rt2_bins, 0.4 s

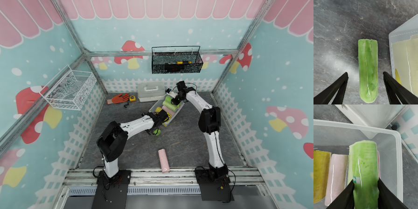R 547 -113 85, 37 29 -88, 77 -63 12, 39. L 313 74 57, 34 14 -93, 66 -74 13, 77. Camera -54 42 797, 62 -1 -78, -1 -100 0

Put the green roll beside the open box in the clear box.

0 127 128 110 128 128 128 97 133 129 109 128 127 128 57
